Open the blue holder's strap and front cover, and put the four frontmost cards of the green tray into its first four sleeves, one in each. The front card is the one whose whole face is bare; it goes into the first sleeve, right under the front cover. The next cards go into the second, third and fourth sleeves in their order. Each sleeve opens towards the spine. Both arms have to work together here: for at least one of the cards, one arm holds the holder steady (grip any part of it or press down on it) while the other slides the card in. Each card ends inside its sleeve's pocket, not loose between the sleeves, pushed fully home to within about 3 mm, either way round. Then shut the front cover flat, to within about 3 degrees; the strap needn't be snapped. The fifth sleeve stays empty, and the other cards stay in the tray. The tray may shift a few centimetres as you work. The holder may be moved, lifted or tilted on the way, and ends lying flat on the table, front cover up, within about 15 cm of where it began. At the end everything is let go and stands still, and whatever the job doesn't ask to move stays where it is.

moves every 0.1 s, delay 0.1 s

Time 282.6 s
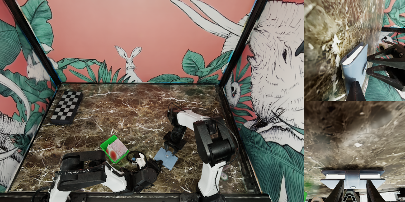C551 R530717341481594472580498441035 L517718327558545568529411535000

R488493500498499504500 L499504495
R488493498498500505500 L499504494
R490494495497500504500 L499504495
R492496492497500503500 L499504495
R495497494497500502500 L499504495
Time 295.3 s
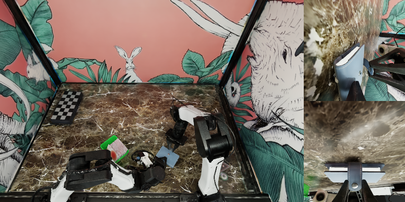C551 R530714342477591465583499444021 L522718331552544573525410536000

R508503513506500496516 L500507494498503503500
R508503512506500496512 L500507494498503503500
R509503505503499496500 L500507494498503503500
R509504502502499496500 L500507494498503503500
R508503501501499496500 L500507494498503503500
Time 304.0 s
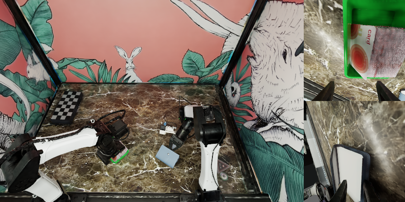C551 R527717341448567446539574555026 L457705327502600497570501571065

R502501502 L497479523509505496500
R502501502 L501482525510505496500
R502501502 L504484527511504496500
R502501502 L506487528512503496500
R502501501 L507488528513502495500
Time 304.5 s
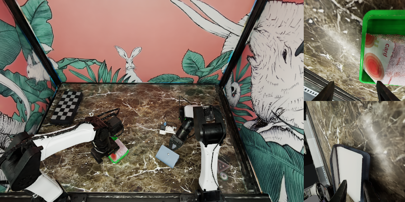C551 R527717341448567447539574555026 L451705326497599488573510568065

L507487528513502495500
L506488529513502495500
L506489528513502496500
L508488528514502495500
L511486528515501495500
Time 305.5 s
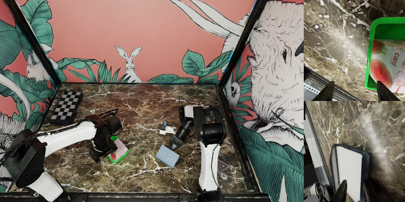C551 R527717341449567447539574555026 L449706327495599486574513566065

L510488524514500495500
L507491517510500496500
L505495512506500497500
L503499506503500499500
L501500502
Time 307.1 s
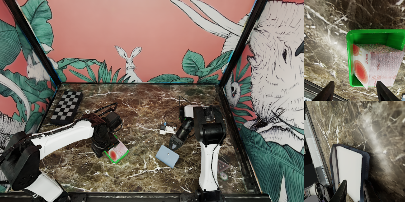C551 R527717341448567447539574555033 L452703334500600498574501567065

R496497493513500491524 L500509500
R497499493513501489516 L500512500
R495500493512502488523 L499514499
R494501493512503488515 L498516498
R494502494512504487518 L498515497
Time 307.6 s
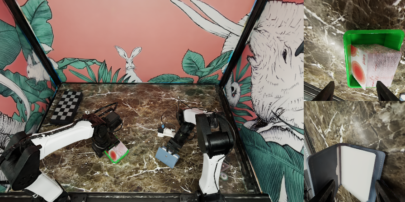C551 R525715337457581461543557570070 L452704335501600500574499567065

R494504495512505488511 L498514497
R494503495511505489511 L497513497498499502500
R495501497510505490506 L497513496497499502500
R496495498507505492500 L496513495497499502500
R497488500505506494500 L496513495497500502500
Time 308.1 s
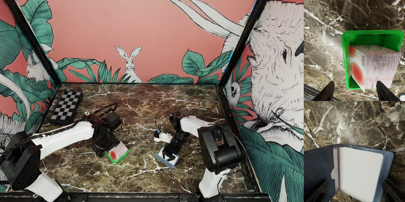C551 R524716335470593478550535579085 L452705335502600500574499567065

R495486495500505498483 L497511496498500502500
R492486488495504501483 L499506499
R488490482490503505475
R486492478486503507484
R486495478485502508494
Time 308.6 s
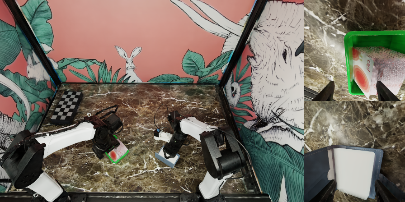C551 R525715337474595484553528580054 L452707334500600499574501567065

R485498477484502509500
R485500478487503508507
R485499478490502506506
R484499477494503503514
R483499476498502500511
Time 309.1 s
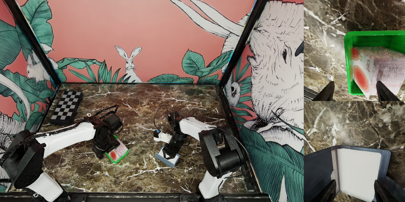C551 R524715335472594481553532579065 L452707334500600499574501567065

R484502476503502497513
R484504477506503495508
R485505478508504494511
R486506480509505493507
R489507482509505492509
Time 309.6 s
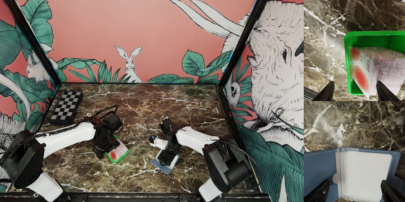C551 R520717331484599499553509584084 L452707334500600499574501567065

R490508484510505492506
R493507486506506494505
R495505487503506496500
R496495488497505500500
R497489489494504502500
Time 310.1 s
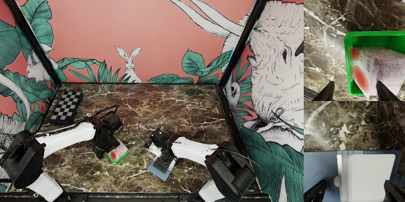C551 R519718330495599515554490583090 L452707334500600499574501567065

R497489489493503503500
R496484490493503504500
R495482490493502505500
R496482490492502505500
R496483489492502505500
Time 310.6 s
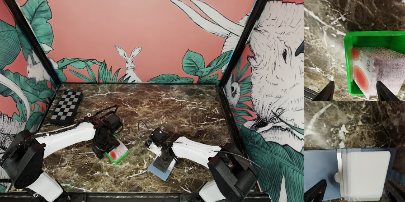C551 R520715331495599515556490582090 L452707334500600499574501567065

R495485488491501504500
R494485487491501504500
R494485488491500505500
R495487488492500505500
R495490487492500505500
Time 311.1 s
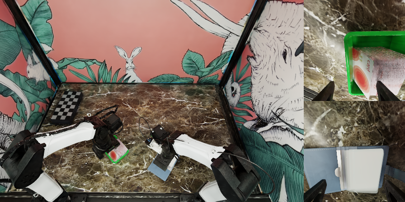C551 R520712331495599514557492582090 L452707334500600499574501567065

R493492487492500505500
R493492488493500505500
R493492488493500505500
R493492489493500504500
R493494490494500504500
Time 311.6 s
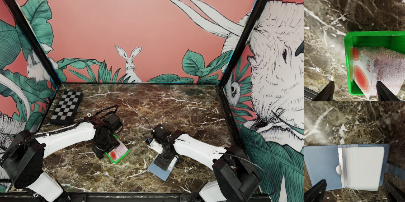C551 R520711330493599511557495582090 L452707334500600499574501567065

R495497492495500503500
R498499493496501502500
R499500496
hold
hold
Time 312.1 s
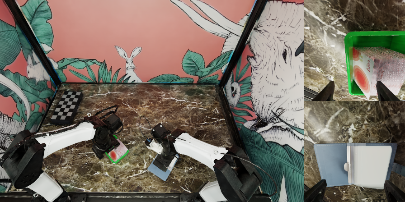C551 R519710327491599506557500582090 L452707334500600499574501567065

hold
hold
hold
hold
hold
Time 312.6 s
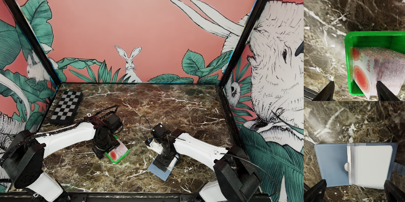C551 R518710327490599506557500582090 L452707334500600499574501567065

L500500500500500500460
L500500500500500500460
L500500500500500500460
L500500500500500500473
L500500500500500500483
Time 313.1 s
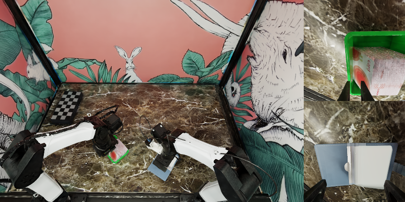C551 R518710327490599506557500582090 L452707334500600499574501567000

hold
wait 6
L500498500500500500530
L500497500500500500530
L500495500500500500540
L501494501500500500526
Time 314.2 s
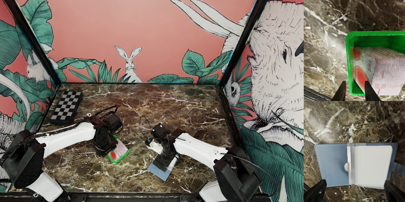C551 R518710327490599506557500582090 L451707333499600498574502567038

L502494502500500500527
L503494503501500499514
L504494504502500499507
L504494505
L504494505
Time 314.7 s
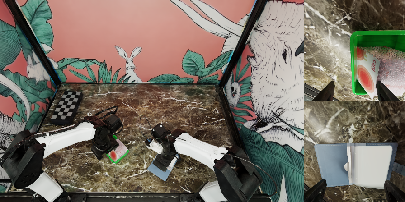C551 R518710327490599506557500582090 L450707333498600497574504567065

L503494505
L503496504
L501498502
L500500501
L500502500
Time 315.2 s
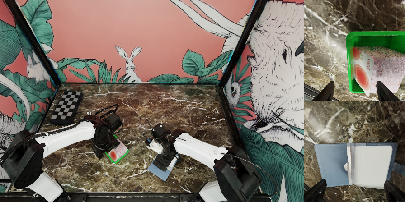C551 R518710327490599506557500582090 L451706334499600498574502567065

L500503500
L500504500
L500505500
L500505500
L500506500
L500506500
L500506499
L499506499
L499506499
L499506498
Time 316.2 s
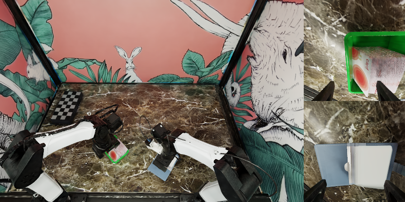C551 R518710327490599506557500582090 L452707334499600499574501567065

L499504498
L500503499
hold
hold
hold
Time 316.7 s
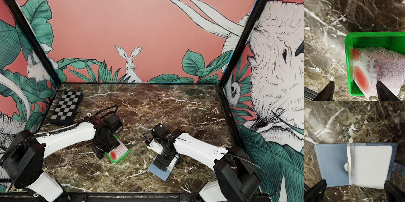C551 R518710327490599506557500582090 L451708334499600499574501567065

hold
hold
hold
hold
L499501500
L499501500
L500501500
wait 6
L500499500
hold
hold
hold
hold
L500499500500500500460
L500499500500500499460
L500499500500500499460
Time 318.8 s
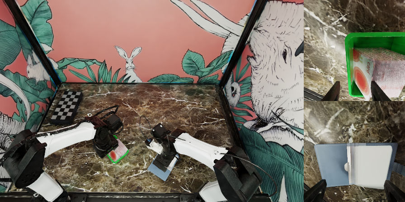C551 R518710327490599506557500582090 L451708334499600499574502567026

L500499500500500499473
L501499499500500500483
hold
hold
hold
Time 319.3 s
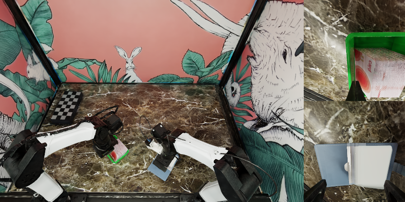C551 R518710327490599506557500582090 L451708334499600498574502568000

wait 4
R500498500498506499500 L500494500
R500496500495513499500 L500488500
R501494500492520499500 L500477500502500498500
R503495497490523498500 L500467500503499497500
R505496494488525498500 L505461500506499494500
R504496492487526498500 L509461499508498493500
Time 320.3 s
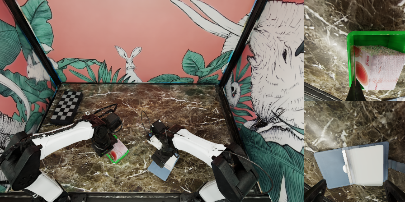C551 R518707331492600504572503569090 L452701334502600502573498568000

R504495491486526498500 L520472495511497490500
R503495491486526498500 L530482494513497488500
R503495490486526499500 L540491495516495485500
R503495489486527499500 L544498498518493484500
R502495489486527499500 L548500501520492482500
